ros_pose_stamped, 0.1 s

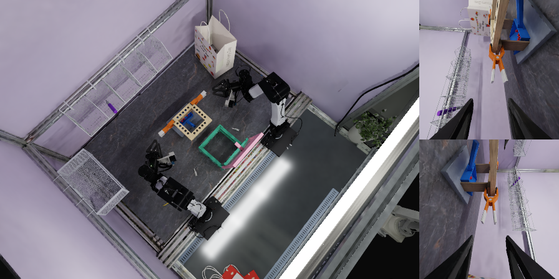R 408 -224 120, 60 80 -8, 6 6 100, 51. L 426 208 138, 59 -80 -7, -9 3 -100, 53. Camera -11 290 1498, 18 -20 -96, -74 -67 0
right_pose: {position: {x: 0.4075, y: -0.2245, z: 0.1198}, orientation: {x: 0.236, y: 0.697, z: 0.643, w: 0.213}}
right_gripper: {position: 0.0512}
left_pose: {position: {x: 0.4260, y: 0.2082, z: 0.1383}, orientation: {x: -0.248, y: 0.690, z: -0.652, w: 0.195}}
left_gripper: {position: 0.0533}

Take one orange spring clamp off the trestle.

right_gripper: {position: 0.0518}
left_pose: {position: {x: 0.4238, y: 0.2041, z: 0.1212}, orientation: {x: -0.214, y: 0.706, z: -0.648, w: 0.189}}
left_gripper: {position: 0.0537}
